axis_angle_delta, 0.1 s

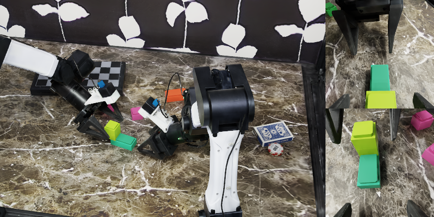R 293 -89 25, 16 81 -56, 96 -25 -10, 67. L 305 10 55, -23 -79 -56, -96 26 2, 75. Camera -565 -276 937, 73 12 -67, 16 -99 0

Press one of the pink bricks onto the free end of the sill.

right position: 1.2 -0.6 3.6; rotation: 0.14 -0.37 0.92 13.3; gripper: 6.8
left position: -0.1 0.4 -0.2; rotation: -0.98 0.19 -0.01 4.3; gripper: 7.6
